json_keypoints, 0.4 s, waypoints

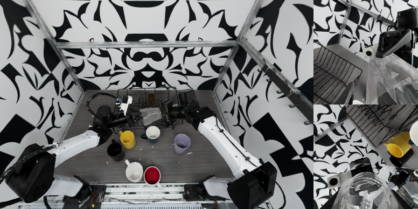R 301 -55 285, 24 86 -45, -63 -21 -74, 73. L 322 3 267, 31 -95 0, -86 -28 44, 34. Camera -52 -56 802, 62 -1 -78, -1 -100 1
{"right": {"points": [272.6, -158.2, 338.7, 331.0, -45.1, 319.4, 271.8, -64.9, 249.9]}, "left": {"points": [284.2, 116.9, 266.3, 299.0, -4.5, 278.5, 344.8, 10.6, 255.2]}}

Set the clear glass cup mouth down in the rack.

{"right": {"points": [332.0, -172.4, 335.1, 384.0, -73.9, 278.7, 353.7, -110.6, 228.8]}, "left": {"points": [259.6, 166.0, 244.0, 262.9, 46.2, 216.6, 308.3, 64.5, 194.7]}}
